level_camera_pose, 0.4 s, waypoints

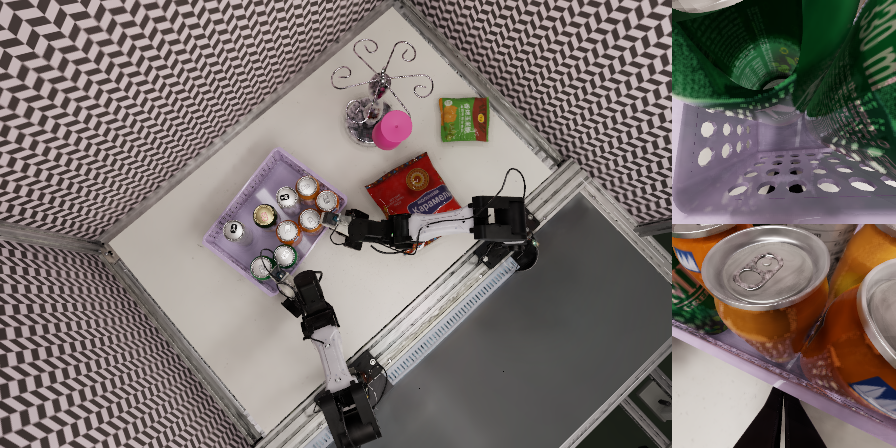R -5 1339 177, -72 67 17, 24 1 97, 0. L -130 1353 15, -50 79 35, 65 9 75, 0. Camera 1382, 0 99 14, 100 0 0
R499835294428567517524501597000 L468838254450579535565509575000

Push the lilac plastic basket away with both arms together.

R495832302428564527534499594000 L463833263450574545569503572000
